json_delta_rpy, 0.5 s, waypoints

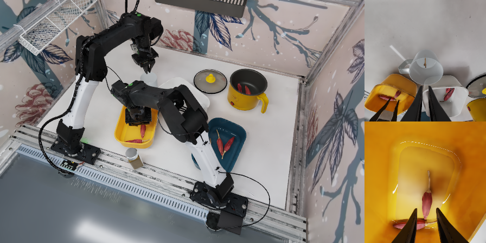R 189 91 50, 16 8 -98, 43 -90 0, 37. L 424 158 125, -2 0 -100, 80 -60 -2, 12. Camera -252 -246 842, 53 18 -83, 33 -94 0

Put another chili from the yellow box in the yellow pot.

{"right": {"position": {"x": 0.5, "y": -1.6, "z": -27.8}, "rotation": {"roll": 0.0, "pitch": -0.6, "yaw": -0.4}, "grip": 0.39}, "left": {"position": {"x": 0.1, "y": -0.1, "z": 0.2}, "rotation": {"roll": 0.0, "pitch": -0.1, "yaw": 0.0}}}
